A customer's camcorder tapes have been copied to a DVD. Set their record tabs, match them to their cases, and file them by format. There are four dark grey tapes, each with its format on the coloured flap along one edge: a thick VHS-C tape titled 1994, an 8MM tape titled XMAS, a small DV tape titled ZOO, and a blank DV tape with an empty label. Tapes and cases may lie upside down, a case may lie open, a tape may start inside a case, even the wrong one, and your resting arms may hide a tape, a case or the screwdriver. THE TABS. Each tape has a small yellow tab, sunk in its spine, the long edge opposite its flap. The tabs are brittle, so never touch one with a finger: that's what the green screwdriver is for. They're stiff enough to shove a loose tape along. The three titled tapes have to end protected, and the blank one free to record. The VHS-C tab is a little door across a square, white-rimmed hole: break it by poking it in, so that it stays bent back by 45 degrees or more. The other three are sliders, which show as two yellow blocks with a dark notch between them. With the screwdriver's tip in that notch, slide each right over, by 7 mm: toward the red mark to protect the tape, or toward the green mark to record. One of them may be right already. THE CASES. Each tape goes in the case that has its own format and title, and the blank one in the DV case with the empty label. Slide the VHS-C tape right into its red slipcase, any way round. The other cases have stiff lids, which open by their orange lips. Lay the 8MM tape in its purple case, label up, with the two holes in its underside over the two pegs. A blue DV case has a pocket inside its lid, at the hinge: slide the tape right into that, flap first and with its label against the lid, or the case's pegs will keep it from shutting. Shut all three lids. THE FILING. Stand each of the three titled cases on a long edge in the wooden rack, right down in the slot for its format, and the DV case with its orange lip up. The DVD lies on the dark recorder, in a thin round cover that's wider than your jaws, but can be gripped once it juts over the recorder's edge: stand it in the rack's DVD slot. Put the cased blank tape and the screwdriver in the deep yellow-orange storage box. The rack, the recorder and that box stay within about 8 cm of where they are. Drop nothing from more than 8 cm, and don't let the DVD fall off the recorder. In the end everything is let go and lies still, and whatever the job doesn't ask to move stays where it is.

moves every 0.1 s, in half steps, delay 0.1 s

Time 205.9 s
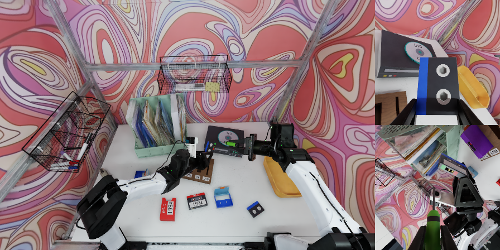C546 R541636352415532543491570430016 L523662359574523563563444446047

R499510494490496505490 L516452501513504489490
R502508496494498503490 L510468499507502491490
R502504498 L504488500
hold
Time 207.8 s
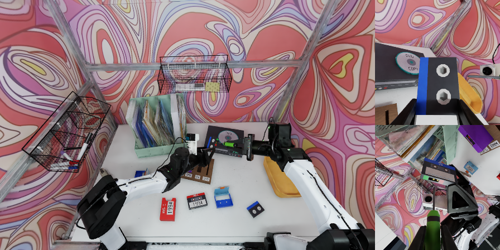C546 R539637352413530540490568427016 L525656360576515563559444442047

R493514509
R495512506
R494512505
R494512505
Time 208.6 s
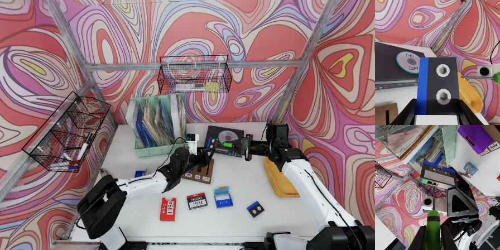C546 R538639353414531540490567427016 L525656360576516563559444443047

hold
hold
hold
hold
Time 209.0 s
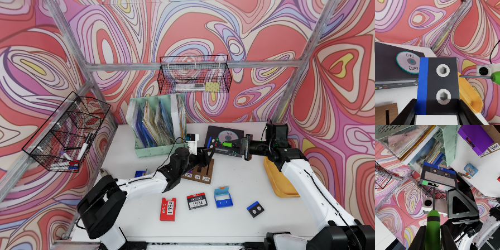C546 R538639354414531540490567427016 L525656360576516563559444443047

R500502498
R500504498
R500504498
hold
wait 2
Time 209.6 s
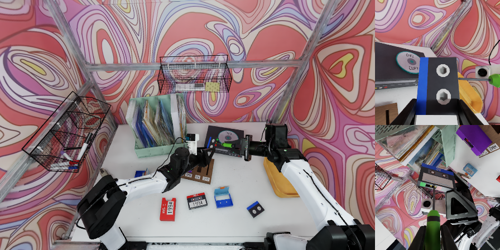C546 R538640354414531540490567426016 L525656360576516563559444443047

hold
R498500500
R496502502
R496504504
R497504508
R499506508
R499504506
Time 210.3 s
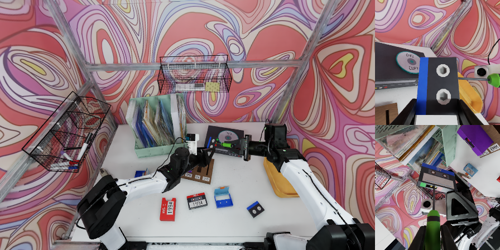C546 R537640354414531540490567427016 L525656360576516563559444443047

R498502504
hold
R505500510
R509496515
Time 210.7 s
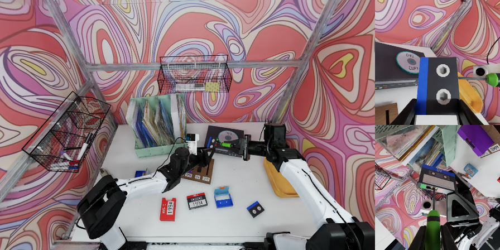C546 R537640354414531540490567427016 L525656360576516563559444443047

R512492519
R512482521
R514476521 L500494498
R516472525506502499490 L502492498
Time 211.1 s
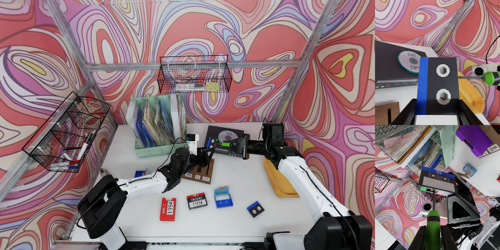C546 R537642356413532538491565424016 L524657360575517564561444444047

R516472525508504499490 L504492496
R516474521508504497490 L504492496
R515478515508504497490 L504494496
R515478515508504497490 L504494496
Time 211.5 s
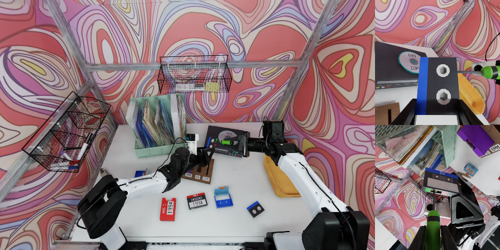C546 R537640358413532537491564424016 L524657360575516564561444444047

R515480515510504497490 L504496496
R515480515510504497490 L504496496
R511482507510502497490 L502496496
R508484499510502497490 L502498496
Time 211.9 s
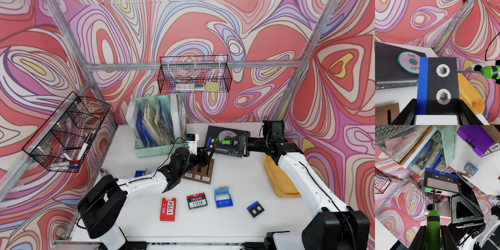C546 R537640358413532537491564424016 L524656360575516564560444444047

R507486489510502497490 L502498496
R506488481508502497490 L502500496
R506488481508502497490
R510488481506502499490
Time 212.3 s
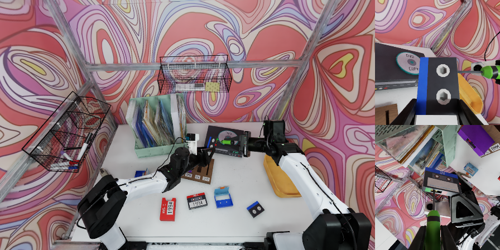C546 R537639357413532538491565425015 L525656360576515563559444442047

R513488483 L496504502
R514488481 L494506503
R516484479 L492504505
R516482477 L493506507
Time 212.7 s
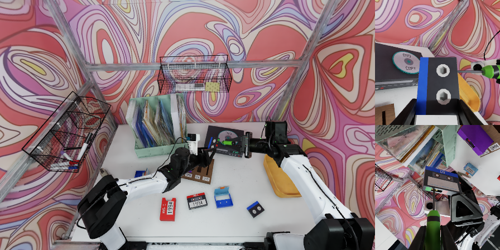C546 R539639356414532539490565425015 L526656359577515562558443441047

R512484481 L493506507
R509486483 L493504507
R503490484 L495502506
R501490484 L494500505
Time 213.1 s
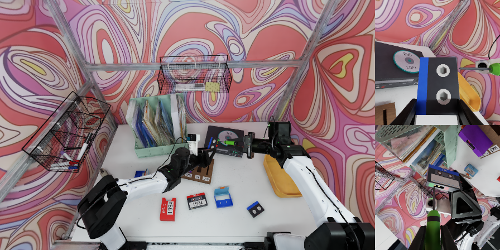C546 R540638355414532540490567426015 L526656359577516562558444442047

R501490484 L496498502
R501488484
R499490486
R499492490
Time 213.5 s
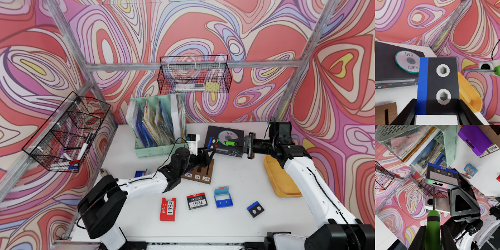C546 R541637354414532540490567426016 L525656359576516563559444442047

R498496496
hold
hold
hold
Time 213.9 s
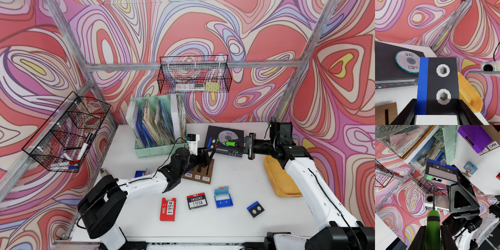C546 R540636353413531539490567426016 L525656359576516563559444442047

L512518499505512514490
L526538500510522527490
L546570496516542545490
L558596497521556556490
R508494495 L562632495524568566490
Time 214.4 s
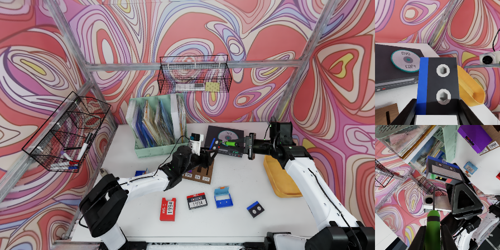C546 R540636353413531539490567426016 L529658359580521556558454433047

R513488489 L561652485522574570490
R517482484 L564660476524580572490
R516478481 L564660470524582570490
R510482481 L555666463524586570490
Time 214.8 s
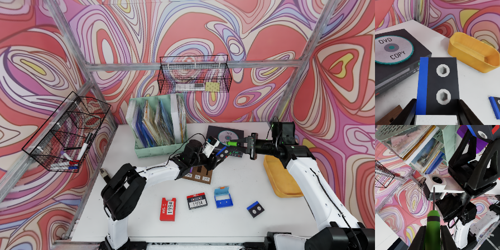C546 R542636352414531540490566426015 L539676360585542533544481412047

R505488486 L544676454520586571490
R501494490 L524660450513574557490
R499494494 L507640445506560546490
R500494496 L492614453499540530490
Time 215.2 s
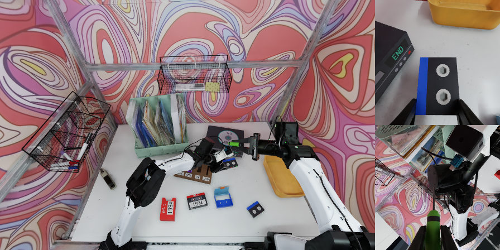C546 R543634351414531540490566426015 L547694359577563511513502401047

R500492498 L493592466495526516490
R500494498 L496574478493516509490
R500496498 L498568482492512505490
L499558484490510505490
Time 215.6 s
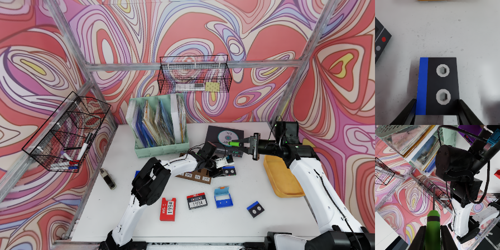C546 R543634350413531539490567426015 L546704356572570504501505400047

L501550484490508503490
L501544484490506503490
L501540484490506503490
L501540484490506503490
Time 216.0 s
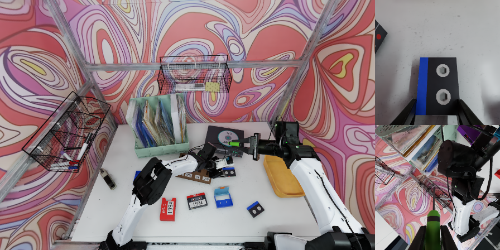C546 R543633350413531539490567426016 L546705356571570504500505400047

L499540486490506503490
L499536488492506503490
L499522492494504501490
L501506494
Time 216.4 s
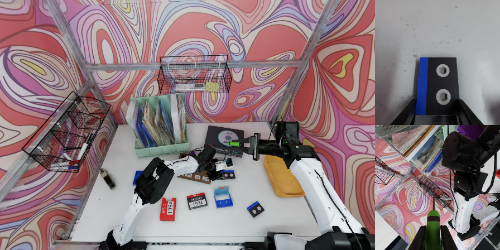C546 R543633350413531539490567426015 L546710354571571500498502400047

hold
hold
hold
hold
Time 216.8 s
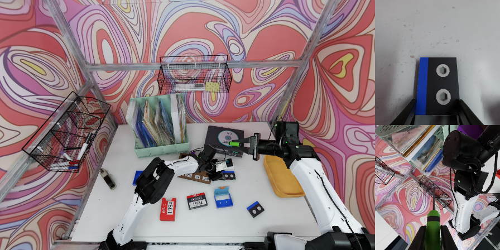C546 R543633350413531539490567426015 L546710353571570499497501400047

L498502500500498500527
L500502500500498500527
L498502500500500500524
L496504500
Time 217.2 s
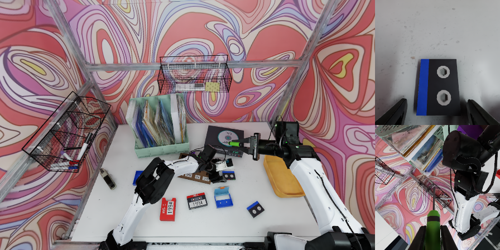C546 R543633350413531539490567426015 L546710354572570499497501400072

L496504498
L498504498
L498504498
L496504498
L498504498
L490492501
L482482504500498502500
L474464504
L464446503
L468424499499492506500
L478406496501488508500
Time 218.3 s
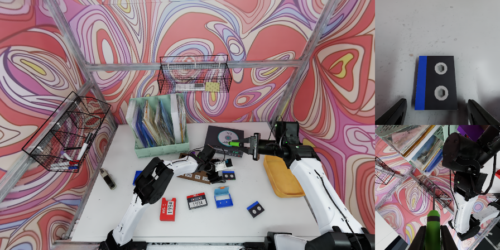C546 R543633350413531539490567426016 L544709353571571498497500400073

L497386490507476509500
L513370487511466511500
L539380462513460511500
L555394443513454509500
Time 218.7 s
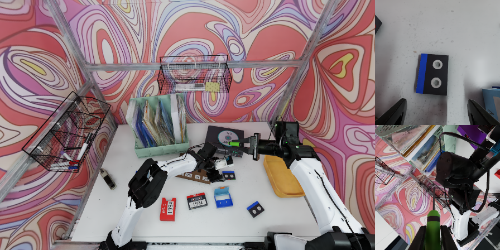C546 R543633350413531539490567426015 L545697349564576506508501400073

L558436431508456503500
L554470429506456501500
L549486436506458495500
L547492436505458492500
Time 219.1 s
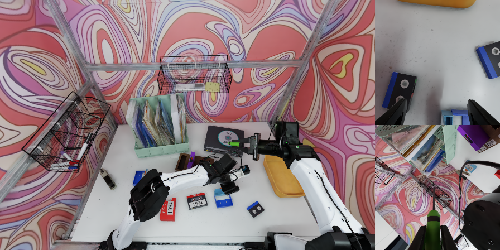C546 R543633350413531539490567426016 L555695333559579513518503402073

L546492434507460485500
L548488432506460481500
L546488430506462477500
L544486430506464475500
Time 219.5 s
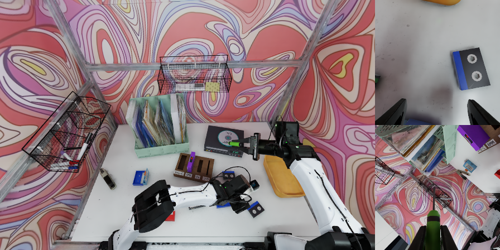C546 R543633350413531539490567426016 L561700317557579521531503405073

L534484449506466477500
L527482466504470480500
L517478492504474482500
L509480515505480488500
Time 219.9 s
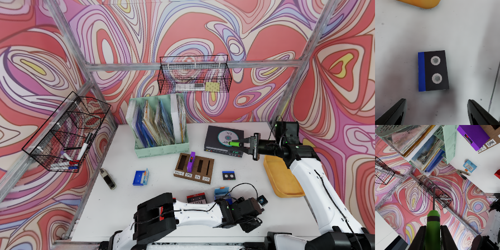C546 R543634350413531539490567426016 L566701302561575526539501408073

L504482526505484492500
L504482524505488494500
L504482522505490494500
L504482522505490494500
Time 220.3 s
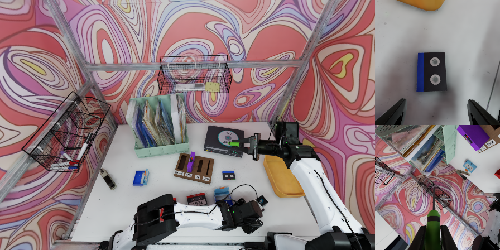C546 R543634350413531539490567426016 L566701302561574529543500410073

L504484518505492494500
L503488514504494496500
L501490510
L500494504
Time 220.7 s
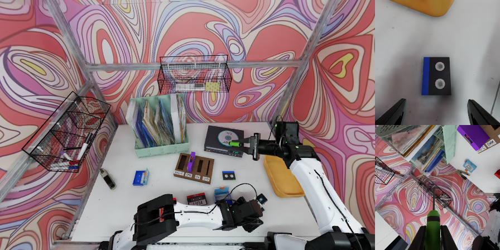C546 R543634350413531539490567426016 L567700304561572532546501411073

L500494502
L502494498
L502494498
L502494498
L502494498
L502494498
L502494498
L502494498
L502494498
L500496498
L500496498
L502496498
L502496498
L500496498
L502496498
L513510507
L525526514
